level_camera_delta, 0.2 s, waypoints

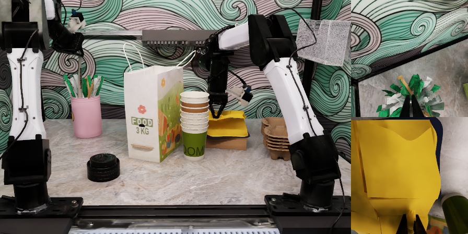R 137 294 1011, -2 100 7, -11 7 -99, 9. L -338 97 1123, 27 57 78, 93 4 -36, 5. Camera 403, 0 28 96, 100 0 0

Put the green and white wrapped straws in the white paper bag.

R507418509523501507491 L497484489500500495498
